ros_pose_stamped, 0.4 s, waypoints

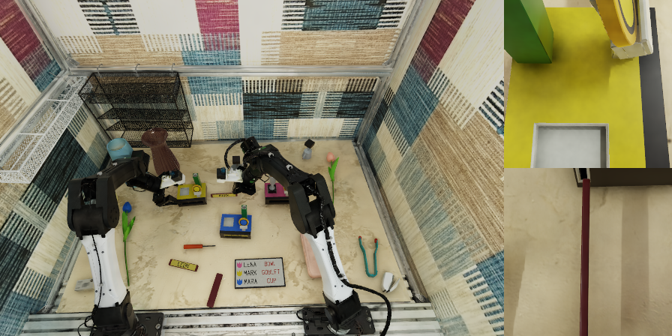R 426 -3 71, -3 55 -84, 100 5 0, 3. L 443 220 41, 8 -67 -73, -100 -7 -5, 77. Camera -116 -60 887, 62 -1 -78, -3 -100 -1
right_pose: {position: {x: 0.4264, y: -0.0030, z: 0.0711}, orientation: {x: -0.662, y: -0.693, z: -0.198, w: 0.207}}
right_gripper: {position: 0.0026}
left_pose: {position: {x: 0.4428, y: 0.2199, z: 0.0413}, orientation: {x: 0.673, y: -0.644, z: 0.282, w: 0.230}}
left_gripper: {position: 0.0769}

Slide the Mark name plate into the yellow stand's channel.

right_pose: {position: {x: 0.4266, y: -0.0036, z: 0.0709}, orientation: {x: -0.662, y: -0.693, z: -0.195, w: 0.211}}
right_gripper: {position: 0.0000}
left_pose: {position: {x: 0.4311, y: 0.2322, z: 0.0313}, orientation: {x: 0.679, y: -0.647, z: 0.253, w: 0.237}}
left_gripper: {position: 0.0920}
